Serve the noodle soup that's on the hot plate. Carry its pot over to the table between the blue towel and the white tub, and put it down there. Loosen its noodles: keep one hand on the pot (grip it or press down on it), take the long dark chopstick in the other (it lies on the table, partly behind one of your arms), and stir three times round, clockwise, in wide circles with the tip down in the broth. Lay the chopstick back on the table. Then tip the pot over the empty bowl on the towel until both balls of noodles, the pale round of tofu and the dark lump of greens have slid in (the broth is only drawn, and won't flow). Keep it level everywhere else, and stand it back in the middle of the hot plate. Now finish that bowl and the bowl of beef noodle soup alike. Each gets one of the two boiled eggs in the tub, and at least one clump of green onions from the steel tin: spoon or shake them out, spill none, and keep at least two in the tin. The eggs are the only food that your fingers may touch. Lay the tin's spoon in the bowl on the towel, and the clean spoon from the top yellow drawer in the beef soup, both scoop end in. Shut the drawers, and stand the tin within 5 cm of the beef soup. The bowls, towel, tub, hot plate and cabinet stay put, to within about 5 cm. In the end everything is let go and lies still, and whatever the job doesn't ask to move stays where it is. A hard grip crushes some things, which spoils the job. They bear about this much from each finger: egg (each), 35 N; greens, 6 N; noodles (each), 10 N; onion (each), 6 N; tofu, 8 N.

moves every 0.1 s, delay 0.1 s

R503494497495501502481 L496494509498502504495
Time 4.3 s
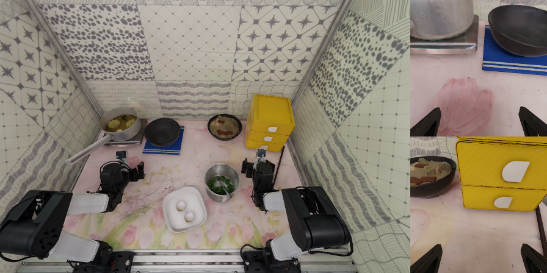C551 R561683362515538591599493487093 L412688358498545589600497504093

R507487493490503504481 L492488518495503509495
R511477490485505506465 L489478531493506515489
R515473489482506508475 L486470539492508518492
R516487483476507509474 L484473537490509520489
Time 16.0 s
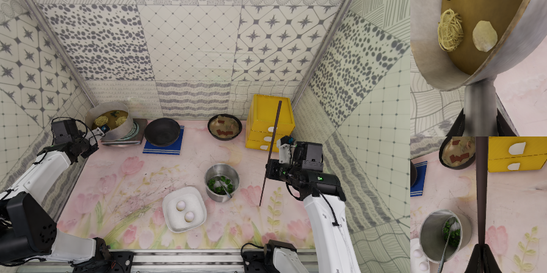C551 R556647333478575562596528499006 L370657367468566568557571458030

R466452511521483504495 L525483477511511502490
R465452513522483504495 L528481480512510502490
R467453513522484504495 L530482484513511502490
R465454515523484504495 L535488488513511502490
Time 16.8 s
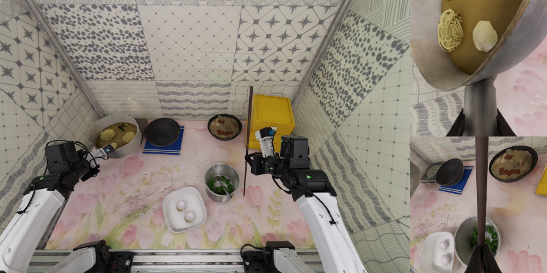C551 R535637337451560563587535535006 L386653343475564573549573452030

R462468514521485507495 L543505507510507499490
R463470515520485507495 L543503510511506498490
R462469515521485508495 L543501512513504497490
R462467515521485508495 L543499514514503497490
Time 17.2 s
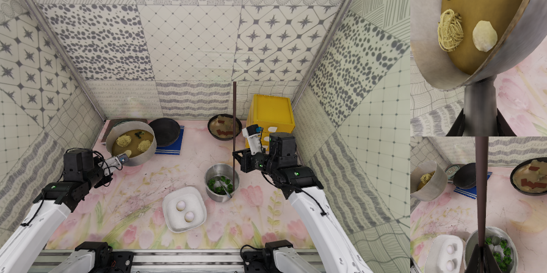C551 R525636340440553560580535549006 L399656339482565574542573446030

R461467513521485508495 L543498514515502496490
R461465513522485509495 L544498515515501495490
R461466512521485509495 L542497515515500495490
R459466513522484509495 L540503518516499494490
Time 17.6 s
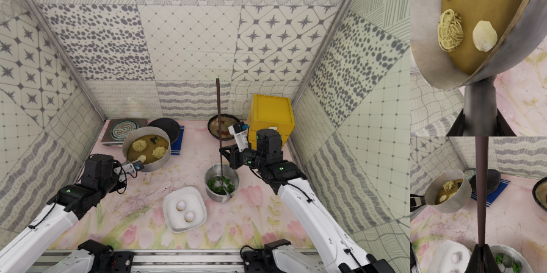C551 R511636344427543553568534565006 L415660336490565575535573441030

R457464513523483510495 L536510520516497494490
R463463511522485510495 L528512523515495494490
R462460511523484510495 L520518525514493495490
R460457511524483511495 L515522526514492495490
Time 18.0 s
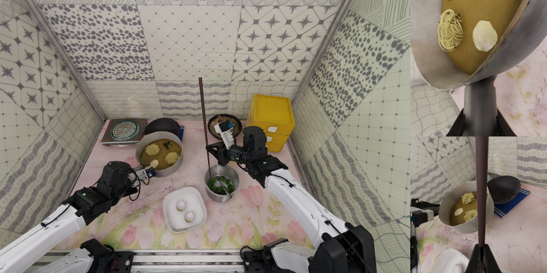C551 R500637347418535545556533576006 L426665334496565576533573440030

R463456510523484510495 L511518527516492495490
R461454510525484511495 L510514527516493495490
R460452509526483512495 L510509526517494494490
R463452508525484511495 L511502526517494493490
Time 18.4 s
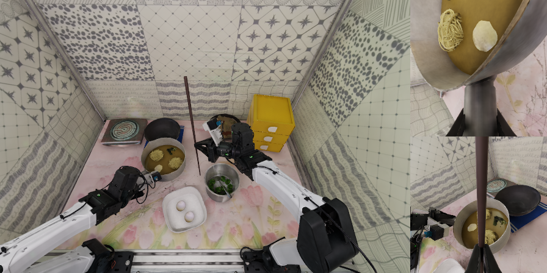C551 R487637351409526533540529587006 L428676335495567574533571438030

R462455508524484511495 L510500525518494493490
R461455508524483512495 L509499523517494494490
R465456507523484511495 L507499521516495494490
R464464505522484511495 L505505517513495495490
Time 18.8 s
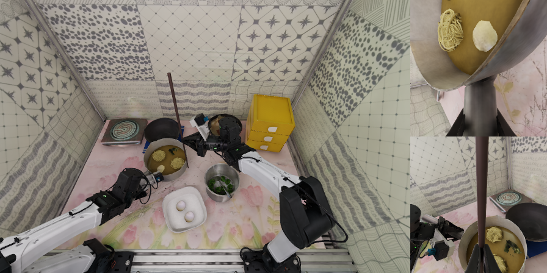C551 R474635355403516520524522595006 L430680337496565576534572440030

R464470504522484511495 L504511513511496496490
R466471503522486511495 L505512512509497497490
R471481499522489511495 L510512509507501497490
R479485496522493510495 L516510506505505496490
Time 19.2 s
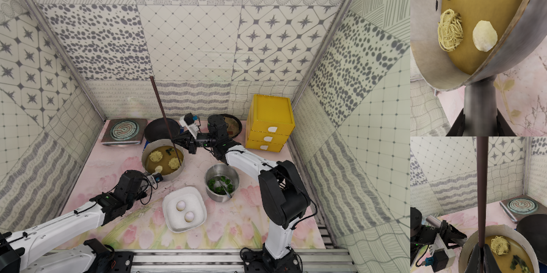C551 R464639357401512506509520598006 L427684336490565575536573442030

R485485497522496510495 L519508506505506494490
R489490499520499509495 L520508505504507494490
R491494501518501508495 L521509504503508494490
R494496504516503507495 L522509503503508494490
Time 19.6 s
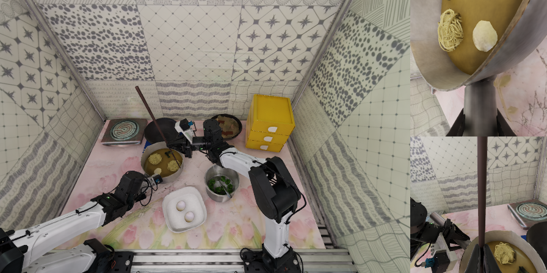C551 R460643354400508499500515599006 L426686335489567573535572440030

R495495505515504507495 L522509504503508493490
R496492506515504506495 L522508504503508493490
R496488507515504506495 L522507506504508493490
R496485508514504505495 L522508504503508494490
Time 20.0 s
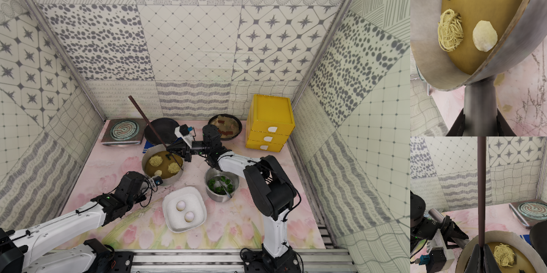C551 R459648353400506498499513599006 L426687334490569572535570437030

R497483508513504505495 L522510502502509494490
R497483508513504505495 L523512500500509494490
R498483508513504505495 L523514498499510494490
R498483508513504505495 L523515498499510495490
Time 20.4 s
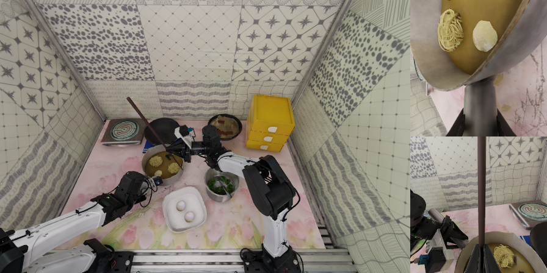C551 R459648353400506498498512599006 L426688334490570571536569437030

R498484509512504504495 L523514498500511496490
R499484508511504504495 L522513499500511496490
R499486507509504503495 L522513499500511497490
R499488504505502502495 L522513499500511497490
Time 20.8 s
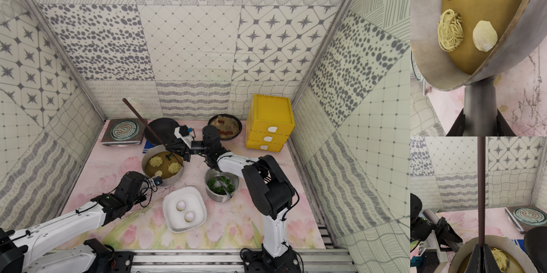C551 R458647354400504500500505600006 L426688333491570570537568437030

R499493499 L519512500501510498490
R499496496497498500495 L516511501501509499490
R500500495495497500495 L511510502501507499490
R501502495495497499495 L502508502
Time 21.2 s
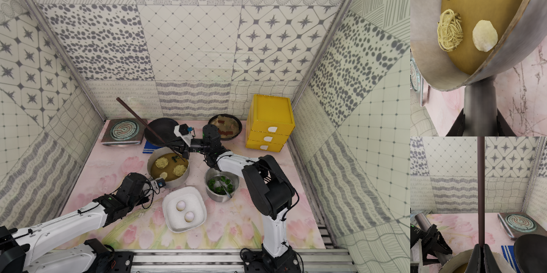C551 R458643356400501505505496600006 L432689333500571571534566433030

R501502496495497499495 L496507501
R501502497496498499495 L494506501501497500490
R501502497496498499495 L495505500500497500490
R501502498497499499495 L495505499499497500490
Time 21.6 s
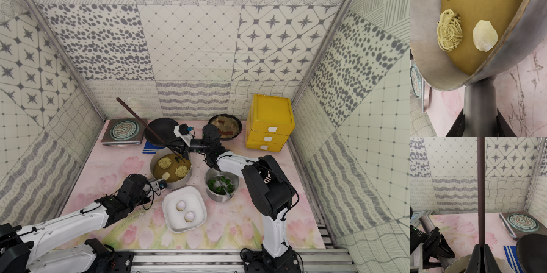C551 R458644355400501503503498600006 L433690334503570572531568433030

R501501499 L495504499499497500490
L495504499499497500490
L495504499499497500490
L495504498499497500490
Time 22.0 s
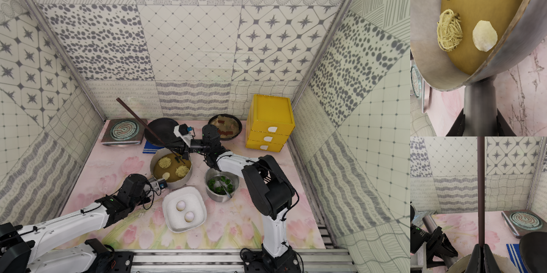C551 R458644355400502502502501600006 L434690334503569572532568434030

L496504498
R501498500 L496504498
R501498500 L496503498
L496503498
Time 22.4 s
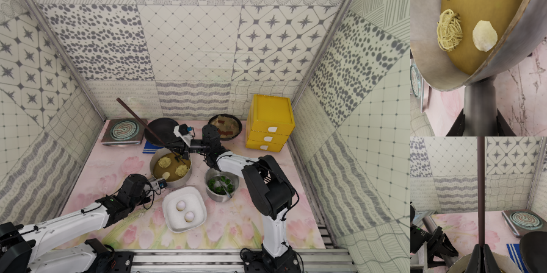C551 R458645355400502502502501600006 L434690334503569572533568434030

L496503497
L496503497
R508506506 L496503497
R516513512 L497503497
R525514514 L497503497
R530517515 L497503497
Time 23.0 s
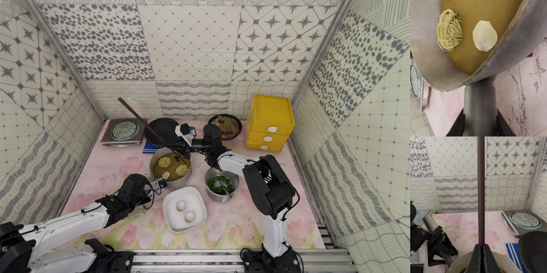C551 R460644356400501502502500600006 L434690334503569572534567434030

R531518510 L497503497
R529516505 L497503497
R532517504497499498495 L497503497
R531511503 L497503497
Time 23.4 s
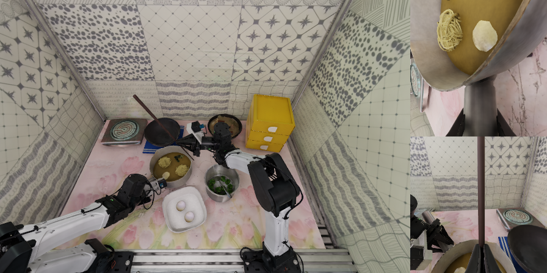C551 R470646360400501503503501600006 L434690334503569572534567434030

R528505500 L497503497
R525500498 L497503498
R521498497 L497503497
R514498497 L497503498
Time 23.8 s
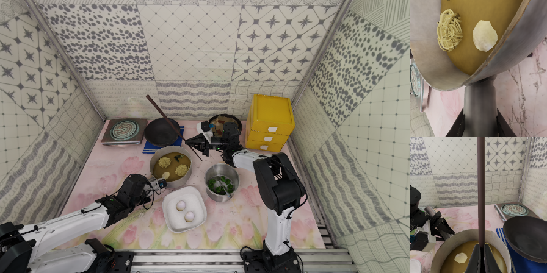C551 R478648362400502503503503600006 L434690334503569572534567434030

R507500496 L497503498
R503502496 L497503498
R498503497 L498503498
R495504499 L498503498
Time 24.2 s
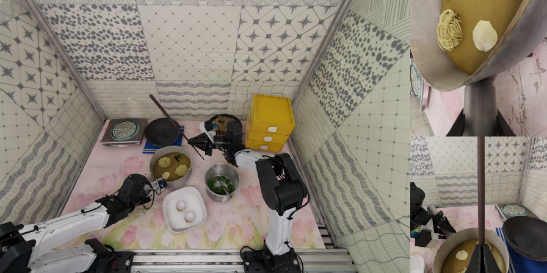C551 R480647362400502502502502600006 L433690334503569572534567434030

R493505500 L498503498
R492506502 L498503498
R489507502 L498503498
R488507503 L498503498
R490508505 L498503498
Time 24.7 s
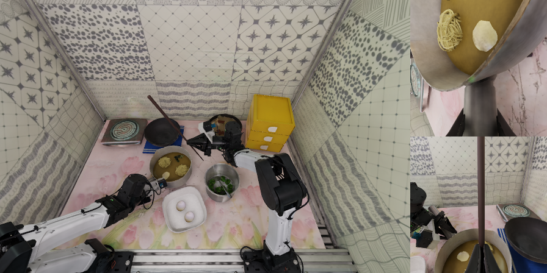C551 R479647361400501501501502600006 L433690334503569572534567434030

R493509507 L498503498
R496511507 L498502498
R497511506 L498502498
R497510506 L498502498
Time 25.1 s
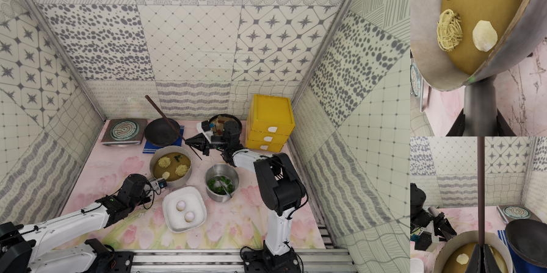C551 R478646361400501501501501600006 L433690334503569572534567434030

R497510506 L498502498
R497509505 L498502498
R498505503 L498502498
L498502498
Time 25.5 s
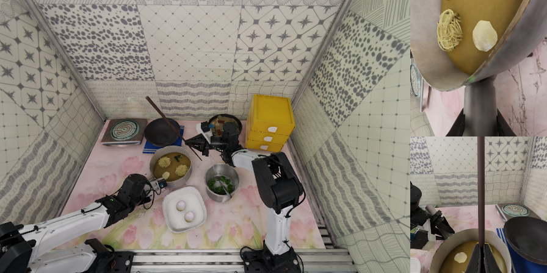C551 R477649362400502502502502600006 L433690334503569572534567434030

L498502498
L499502498
L499502498
L500502498
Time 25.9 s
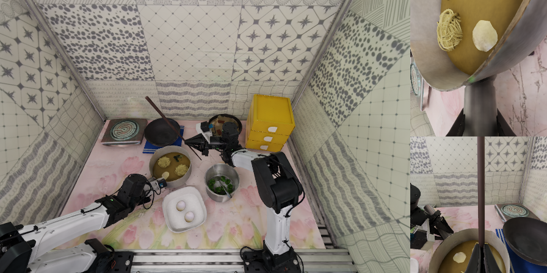C551 R477649363400502502502501600006 L433690334502569572534568435030

L500502498
L500502498
R496486499500500500508 L500502498
R493471499 L500502498
R480465499 L500502498
R471463498 L500502498
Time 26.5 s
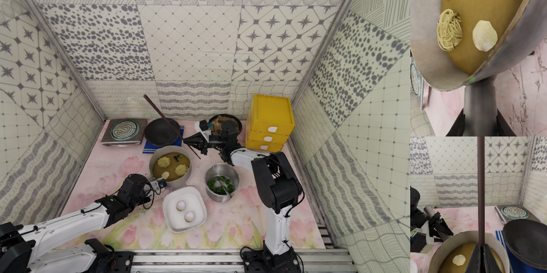C551 R475646363400501502502501600006 L433690334502569572534568435030

R474469496 L500502498
R471483497 L501502499
R469496500498502499500 L501502499
R473500502498503499500 L501502499
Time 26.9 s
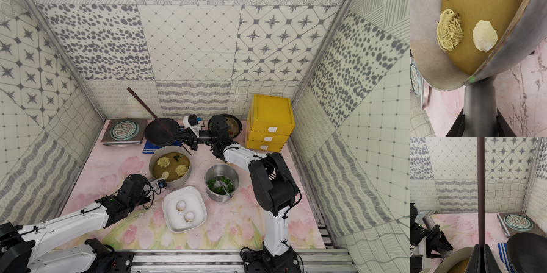C551 R464638362400501500500499600006 L433690334502569572534568435030

R482521503497502499500 L501502499
R494540505496502498500 L501502499
R500537506496502498500 L501502499
R507538504497502499500 L501502499
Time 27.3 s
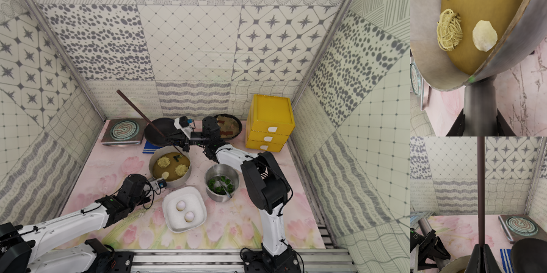C551 R457642361400501500500499600006 L433690334502569572534568435030

R512535503 L501502499
R522525502 L501502499
R531516503 L501502499
R537505501 L501502499
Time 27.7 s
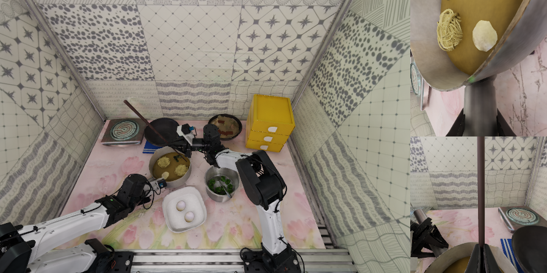C551 R460653362400502502502501600006 L433690334502569572534568435030

R538497499 L500502499
R538493496 L501502499
R540487496 L500502499
R539485495
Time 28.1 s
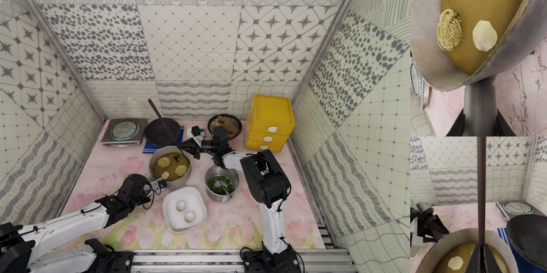C551 R468656363400503502502503600006 L433690334502569572534568435030

R535486495
R530488496
R521488496
R514489495
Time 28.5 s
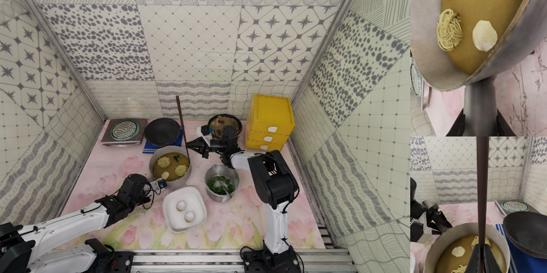C551 R478655363400502502502502600006 L433690334502569572534568435030

R506492496
R502494497
R500495498
R500496498
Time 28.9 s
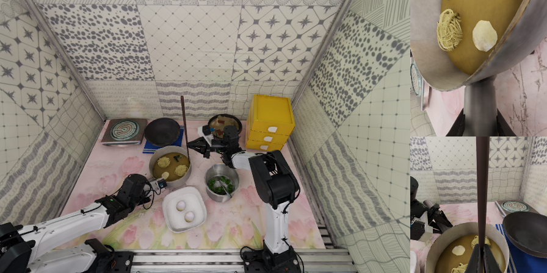C551 R478655363400502502502502600006 L433690334502569572534568435030

R499497499
R497499499
R494501500
R493502501
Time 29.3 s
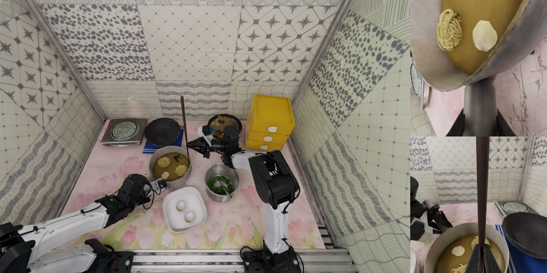C551 R478654363400501502502501600006 L433690334502569572534568435030

R495503502
R499503502
R500502501
hold
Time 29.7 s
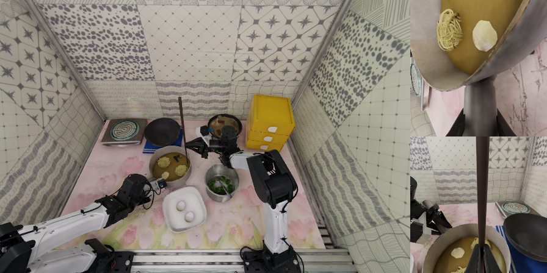C551 R476655363400501501501501600006 L433690334502569572534568435030

hold
hold
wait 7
R501504501499505499490
R500507503498509499494
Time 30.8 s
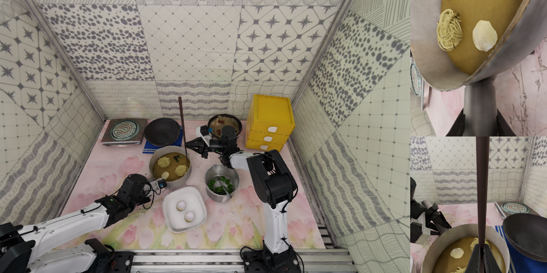C551 R476655364400501502502500600006 L433690334502569572534568435030

R500510503497513498495
R500507503498514498495
R503499493499511499495
R506490483501507499495
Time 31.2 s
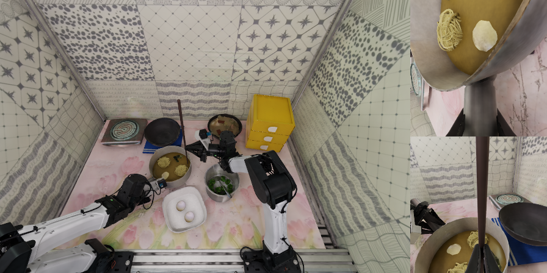C551 R476661364401505513513506599006 L433690334502569572533568435030

R502489469500501499495
R495489461500496499495
R490489456500494500495
R493489468501495500495
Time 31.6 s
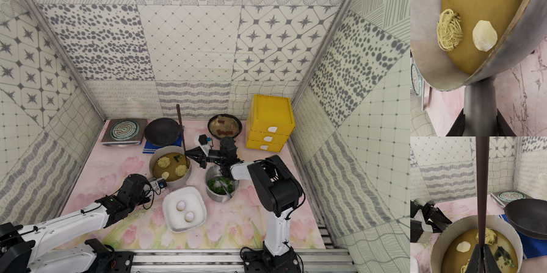C551 R476661355401507514514508599006 L433690334502569572533568435030

R486489471502494501495
R479487473503492501495
R472489467502490501495
R476489471502491501495
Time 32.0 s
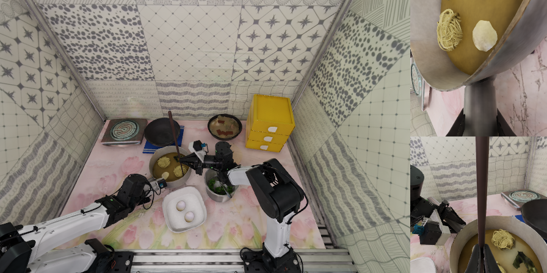C551 R470661346401507507508509599006 L433690334502569572533568435030

R474488480503491502495
R469488487504491503495
R461490489504490503495
R468496489503491502495
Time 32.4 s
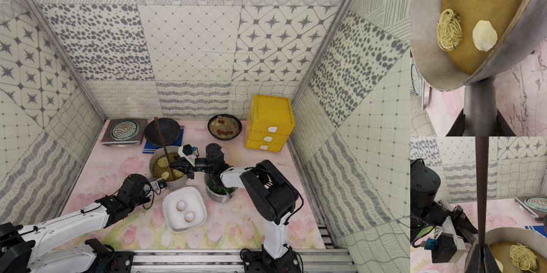C551 R462659340400506499499507600006 L433690334502569572533568435030

R470499498503493502495
R469497508504495503495
R465496514505495504495
R469496521506497504495
